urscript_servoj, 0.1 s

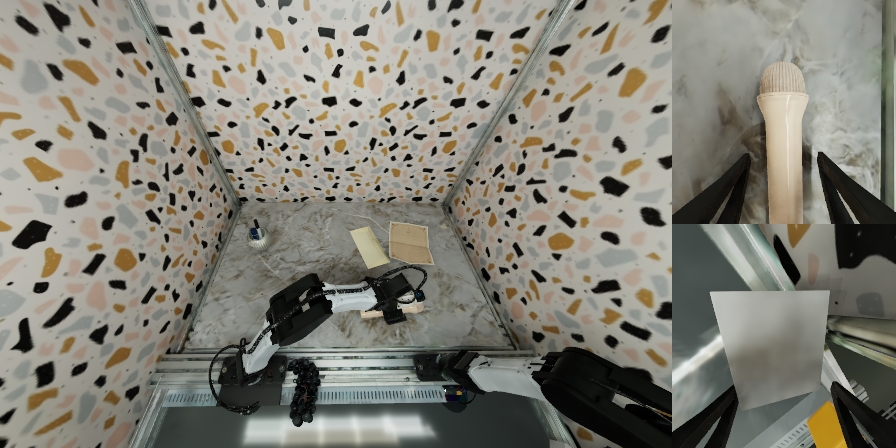R joints -146 98 62 -43 -12 -110, -260 -522 57, -4 -28 -96, -57 -79 25, 94. L joints -67 124 83 -18 9 14, 179 -181 27, 6 -53 -84, -99 -11 0, 70. Camera -53 60 794, 64 -2 -77, -1 -100 1
servoj([-2.5549, 1.7169, 1.0869, -0.7506, -0.2065, -1.9199]) # right
rq_move(2) # right
servoj([-1.1746, 2.1593, 1.4527, -0.3161, 0.1569, 0.2487]) # left
rq_move(65) # left

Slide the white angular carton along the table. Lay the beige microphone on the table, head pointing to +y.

servoj([-2.5148, 1.8537, 1.2355, -0.8938, -0.1431, -1.8792]) # right
rq_move(0) # right
servoj([-1.1770, 2.1600, 1.4274, -0.2852, 0.1496, 0.2471]) # left
rq_move(64) # left
